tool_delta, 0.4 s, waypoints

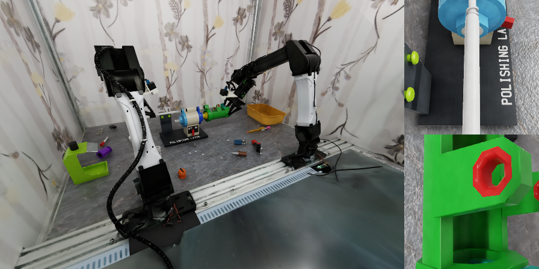R 141 321 865, -54 84 -7, -42 -20 89, 56. L -228 272 695, 65 70 29, 41 0 -91, 19. Camera 430, 0 48 88, 100 0 0

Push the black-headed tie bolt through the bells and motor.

R510497506499500502459 L500500500500500500481
